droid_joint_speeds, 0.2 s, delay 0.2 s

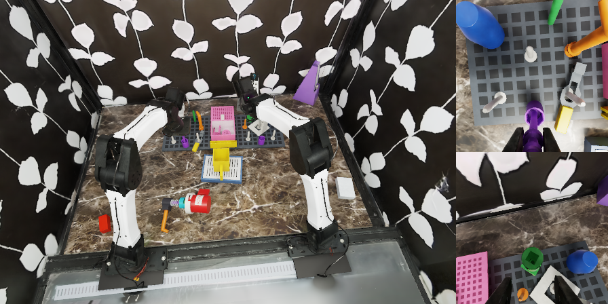R joints 22 122 103 -26 29 27, 554 -150 156, 74 -20 -64, -27 -96 -1, 39. L joints -20 119 100 -49 -4 -12, 467 150 102, 37 -6 -93, -12 -99 2, 17. Camera -160 3 880, 55 -4 -84, -9 -100 -1

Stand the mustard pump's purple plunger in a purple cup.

[0.00, 0.00, 0.00, 0.00, 0.00, 0.00, 0.56, 0.00, -0.07, -0.19, 0.18, -0.01, 0.01, 1.00]
